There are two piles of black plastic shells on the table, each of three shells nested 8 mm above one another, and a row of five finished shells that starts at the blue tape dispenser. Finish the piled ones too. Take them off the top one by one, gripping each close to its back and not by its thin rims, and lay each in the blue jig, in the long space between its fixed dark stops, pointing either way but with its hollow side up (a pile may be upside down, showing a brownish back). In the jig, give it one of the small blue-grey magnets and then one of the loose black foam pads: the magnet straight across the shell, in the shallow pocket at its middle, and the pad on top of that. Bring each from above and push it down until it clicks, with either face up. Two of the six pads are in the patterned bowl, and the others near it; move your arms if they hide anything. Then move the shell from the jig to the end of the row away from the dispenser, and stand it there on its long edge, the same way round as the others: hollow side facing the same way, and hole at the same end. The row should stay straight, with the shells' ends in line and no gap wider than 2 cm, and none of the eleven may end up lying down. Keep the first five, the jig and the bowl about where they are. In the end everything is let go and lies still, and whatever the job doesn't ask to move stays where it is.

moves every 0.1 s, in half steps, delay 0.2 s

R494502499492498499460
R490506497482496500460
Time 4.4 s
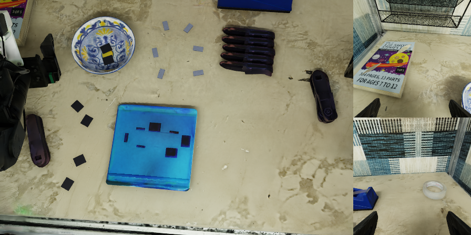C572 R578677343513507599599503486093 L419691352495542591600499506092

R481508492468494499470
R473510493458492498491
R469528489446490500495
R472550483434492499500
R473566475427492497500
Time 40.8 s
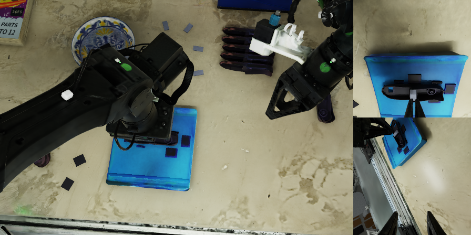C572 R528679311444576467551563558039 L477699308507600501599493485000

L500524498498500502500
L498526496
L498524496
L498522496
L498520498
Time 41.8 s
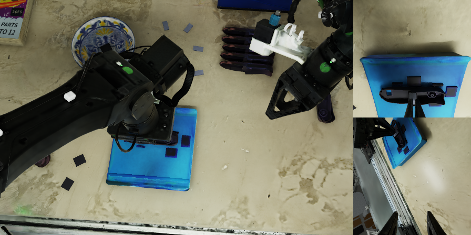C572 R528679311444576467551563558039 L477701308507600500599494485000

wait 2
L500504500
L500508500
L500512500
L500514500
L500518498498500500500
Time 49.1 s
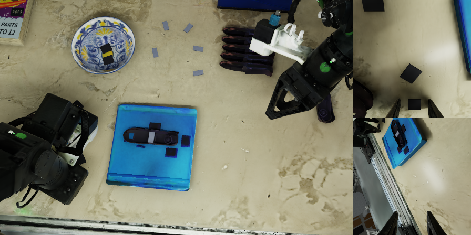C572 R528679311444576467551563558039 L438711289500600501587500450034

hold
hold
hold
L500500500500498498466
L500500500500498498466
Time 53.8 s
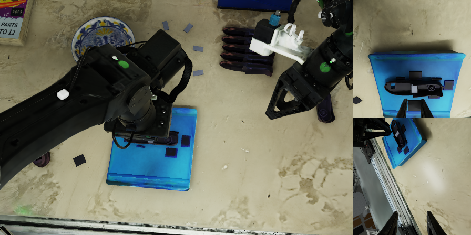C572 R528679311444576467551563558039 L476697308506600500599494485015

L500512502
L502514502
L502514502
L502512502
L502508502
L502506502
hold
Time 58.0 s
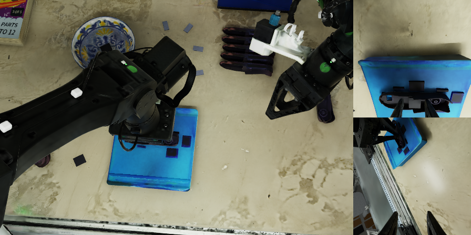C572 R528679311444576467551563558039 L478701309506600500599494486026

L496462496504532500508
L496466496506544499500
L500466500508552499500
L504464504510556497500
L504468504510558497500
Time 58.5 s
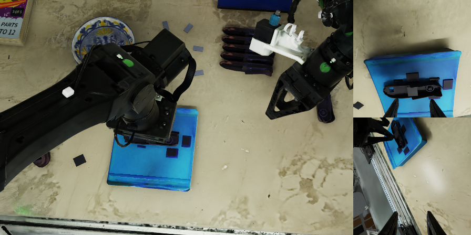C572 R528679311444576467551563558039 L477697308506600499596494473040

L502474504508558497500
L502480502508560499500
L502484502506560499500
L502486502506560499500
L500490502506560499500
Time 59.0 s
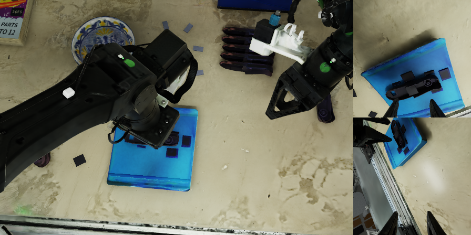C572 R528679311444576467551563558039 L478697308506600499583494444040

L502490502506560499500
L504490502506560499500
L504490502506562499500
L504490502506562499500
L504490504506560499500
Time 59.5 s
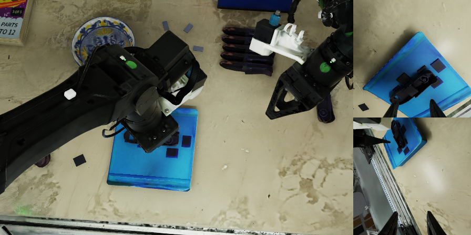C572 R528679311444576467551563558039 L478697307506600499559496420040

L504490504506560499500
L504490504506560499500
L507490505506560499500
L507490505506560499500
L507490505506560499500
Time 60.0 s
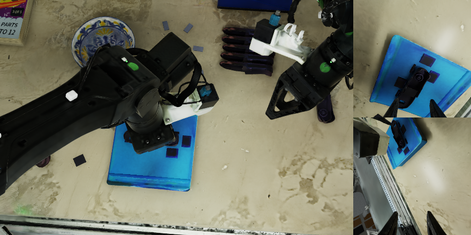C572 R528679311444576467551563558039 L479697307506600499529497404040

L507490505506560499500
L507490505506560499500
L507496507504546500500
L507502507504530500500
L505506508502518500500
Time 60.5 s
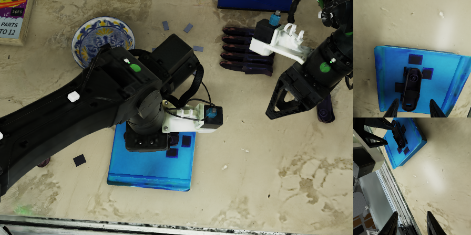C572 R528679311444576467551563558039 L479697307506600499497499400040

L505508508504510500500
L503508506502508500500
L500506504
L496506502
L496504500
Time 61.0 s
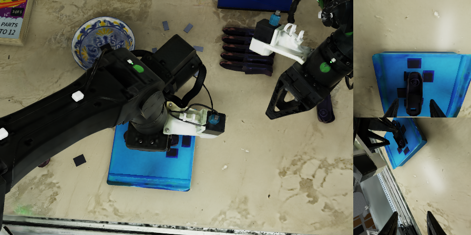C572 R528679311444576467551563558039 L481698307507600500488501401040

L496502500
L494502499
L494502499
L494502499
L494502499
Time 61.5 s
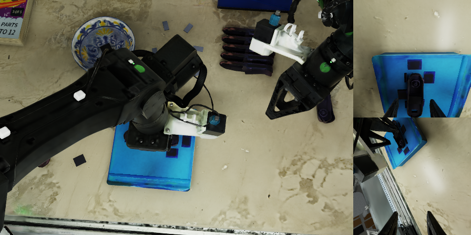C572 R528679311444576467551563558039 L481699308507600500486501401040

L496502498
L496502500
L496500500
hold
hold
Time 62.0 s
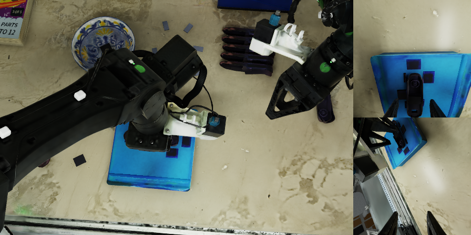C572 R528679311444576467551563558039 L481699307507600500485501401040

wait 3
L502508502
L502516500
L502520502502498500500
L504522502
L507520505
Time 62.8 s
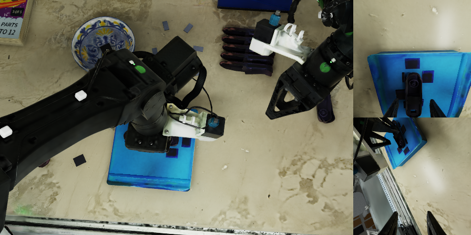C572 R528679311444576467551563558039 L480700307506600499485500401040

L509520505
L509520505
L509522505
L511516505
L509510505
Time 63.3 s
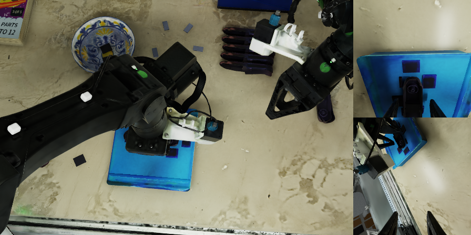C572 R528679311444576467551563558039 L480704307505600499485500401040

L509504505
L508502503
L506502501
L506502501
L506502499
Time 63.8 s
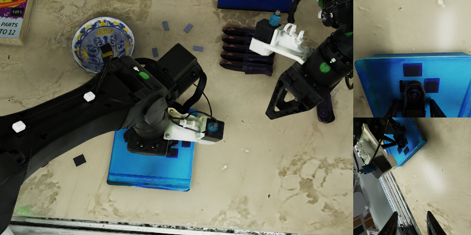C572 R528679311444576467551563558039 L480705307505600500485500401040

hold
hold
hold
hold
hold
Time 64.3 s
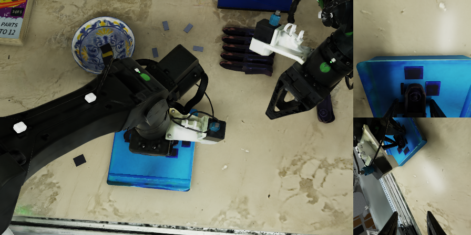C572 R528679311444576467551563558039 L481705307506600500486501401040

L498500500500500500460
L498500500500500500460
L500500500500500500475
L500500500500500500475
L500500500500500500475
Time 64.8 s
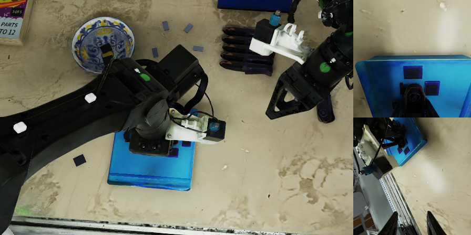C572 R528679311444576467551563558039 L481705307506600500486501401026

L502476504502500498490
L505454508504500496490
L503438508504500496490
L503426508503500494490
L501426506505500493490
L498432504503500494490
L508452499510506495490
L516466496514512495490
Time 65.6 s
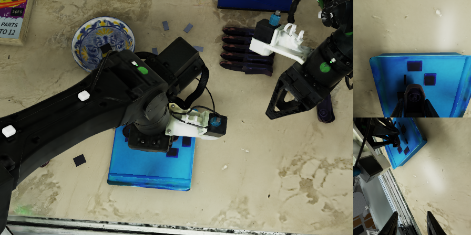C572 R528679311444576467551563558039 L481698308506600501486502401026

L528474495525520491490
L540478494535526488490
L546480495541530486490
L551478505545532483490
L555472510547532483490
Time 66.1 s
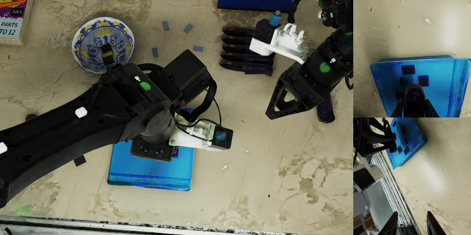C572 R528679311444576467551563558039 L484698304507599508477510403026

L558466514548532481490
L562462514550532479490
L562458514552532479490
L564456514552532479490
L566454515552532477490
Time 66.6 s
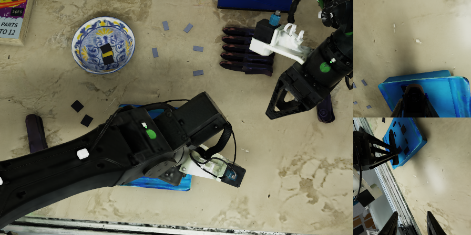C572 R528679311444576467551563558039 L492698301517595527459532415026

L566452515552530477490
L566450515552530475490
R478500500 L570446513552532475490
R454500499502498500500 L572442513551532473490
R432500503 L568440513548528473490
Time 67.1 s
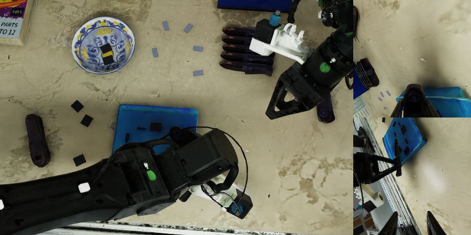C572 R528679311444576467552563558039 L500698299530585544445553436026

R422498506 L562438514544524475490
R429498515 L554440513538520476490
R440498518500508504500 L548444513532516479490
R459498516500508504500 L535450512524510481490
R467504511501506506500 L527454513516506484490
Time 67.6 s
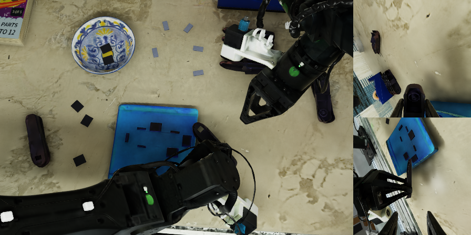C572 R516680310446577466551562560039 L509696298546571554440569460026

R473508507501504506500 L521460510513502487490
R474514503501502506500 L517466508511500489490
R476518496 L515468509509500489490
R477520494 L513468509507500489490
R478518496 L511472507507500489490
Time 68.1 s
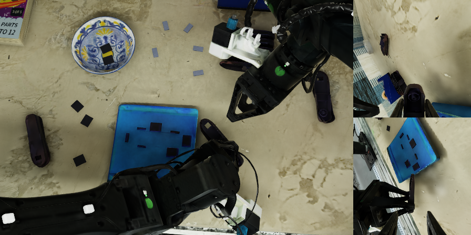C572 R513681311445577467551562559039 L511694299549567556440572465026

R478516498 L509476505505500491490
R482514498 L506480503503500494490
R486512497 L502490502
R488508499
R490506499
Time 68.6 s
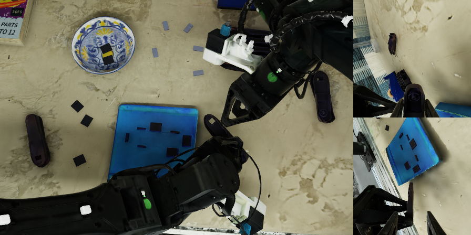C572 R511683310445577467551562559039 L512690300552563558444576467026

R490504499
R490504499
R492504499
R494504499
hold
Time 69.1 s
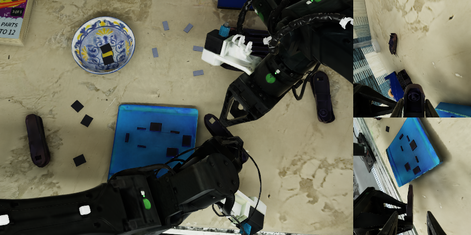C572 R510684310444576467551562559039 L512690300552563558444576468026

hold
hold
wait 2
R496508496
R491514495
R487518493
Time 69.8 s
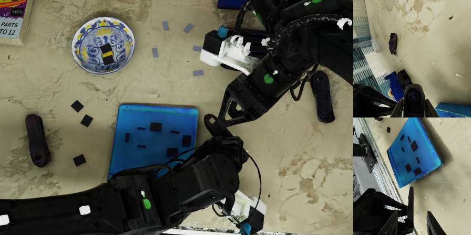C572 R509684309443576467551563559039 L512690300552563558444576468026

R490512497
R490510499
R492510501
R490512499
R492508499
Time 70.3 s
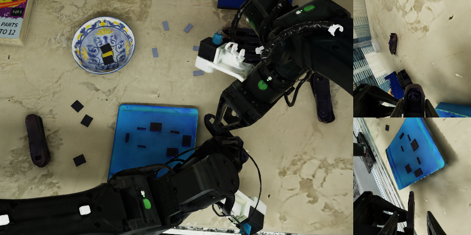C572 R507687308444576466551563558039 L512690300552563558444576468026

R492508501
R494506501
R496506500
R496502502
R498502502502502500462
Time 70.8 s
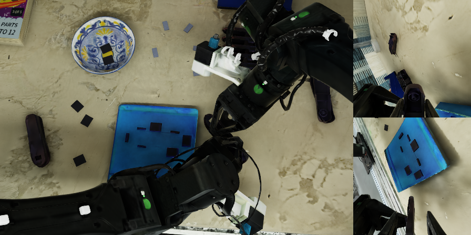C572 R506689307444576467551563558039 L512690300552563558444576468026

R498500502502502500462
R500500502502500500483
R502498504502500500494
R502498504502500500494
R502498502502500500494
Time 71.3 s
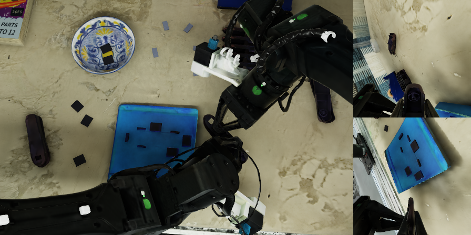C572 R505690307443575467551564558007 L512691300551563558443576467026

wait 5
L502498500500500498523
L502498500500500498523
L502498500500500498520
hold
hold
hold
R505502506 L491492493
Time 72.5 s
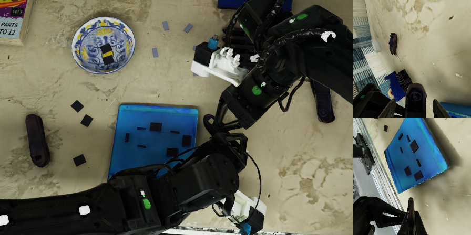C572 R505690307443576467551564558007 L512690300552563558444576468048

R509506511 L482484484
R511510513 L475476474
R511514513 L468482467
R510514517503496494494 L450504485493490509480
R508516519507490489494 L434522505489480511480
R507516529513482485494 L416532521483470510489
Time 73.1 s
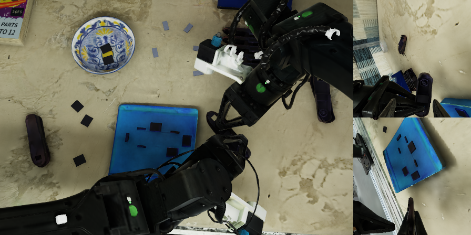C572 R507690309443576468550563560007 L511682296556559558448580469043

R510514537516476480494 L401534530479464508500
R511512531514478480494 L412530529481466506500
R515514527514478478494 L412528525478466504500
R517516524514474476494 L412530523476464504500
R512516521510478479494 L421532516479470506500
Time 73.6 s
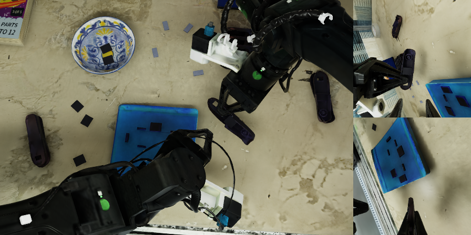C572 R508691316452583472548552571007 L499682301547564561455577454029

R515518527514476476494 L417532516476468504500
R517518528515474474494 L413534515472466503500
R514516523512478479494 L425534512474472505500
R515516527514476478494 L423532510474470503500
R519518528515474474494 L419534510470468503500
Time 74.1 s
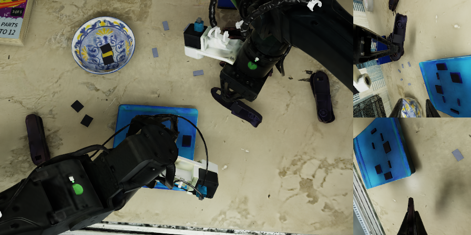C572 R510691322465591477543537583007 L485682307535569564470573438029

R514518523512478479494 L432530507474474503500
R513518529514476476494 L428528507474470503500
R517518532515474474494 L428526507472468501500
R516518543521470472494 L415522515470462497500
R519518544523468470494 L411516519467458495500
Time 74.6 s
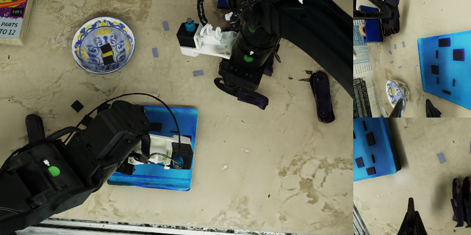C572 R512692328478596485534522592007 L472685311524575561485565426029

R521518544523468468494 L421508516469458493500
R521520548523468468494 L427508513467460493500
R518526534515476474494 L431512511467460493500
R514532521508486483494 L429520509463460494500
R507532511503492490494 L432522505461458494500
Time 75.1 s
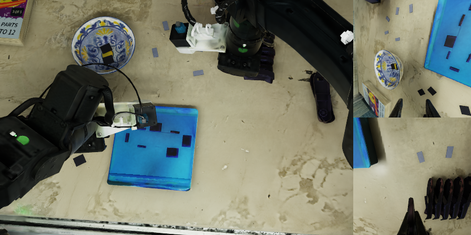C572 R515694337496600499516501599007 L453685319510583554515553416029

R503534506499496492494 L434522503463458492500
R502532500497498494494 L440520502463458492500
R500530498497500494494 L442520500463458492500
R500528498495500494494 L446518500461458492500
R500524498 L447518497463458490500
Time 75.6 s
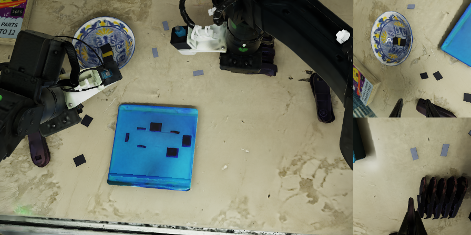C572 R516695339498600502513498599007 L441685323502590543539539417029

R500522498 L451518493461456490500
R498522498 L455520491463458490500
R498518498 L472518485467470493500
R498510500 L476518482469470493500
L478516482469472493500
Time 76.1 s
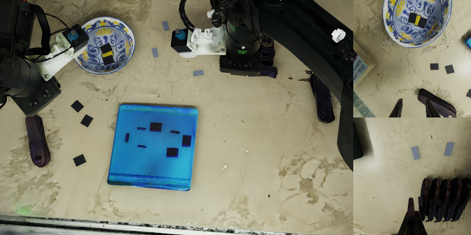C572 R516698338500600501513499599007 L430686328497596529563524427029

R498494502 L476516484471470493500
R500494502 L478516484471472493500
R498494502 L482516480469472493500
R498494502 L484516482469472493500
R500494502 L488516481473476493500
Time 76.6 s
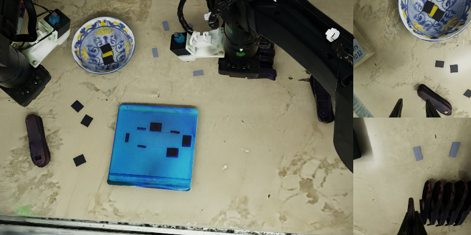C572 R516699338501600500512500599007 L426686329496598519576515437029

L488516479469470491500
L488514477465464490500
L492514479469470493500
L495514472473480495500
L501514468478490496500
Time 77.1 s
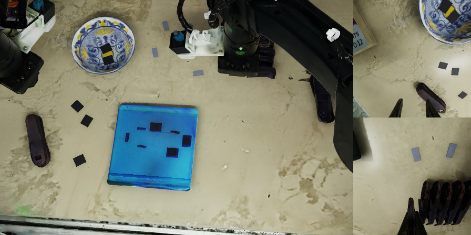C572 R516699339501600500513500599007 L423686331498599511587507451029

L501512472482496498500
L500512478484496498500
L500512478484498498500
L500510482486498497500
L499508486490500499500
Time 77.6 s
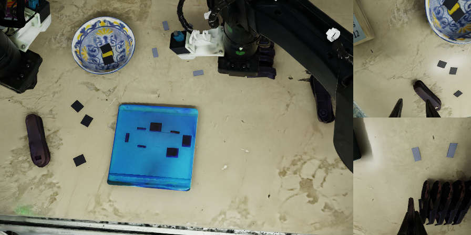C572 R516699339501600500513500599007 L423687329499600505589503455029

L499502492
hold
hold
hold
hold
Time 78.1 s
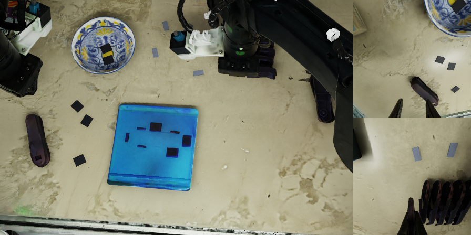C572 R516699338501600500513500599007 L423688327500600500590500456029

hold
R500516500
R500528502
R500536502
R498534504
R497532506
R497532506
R498534504
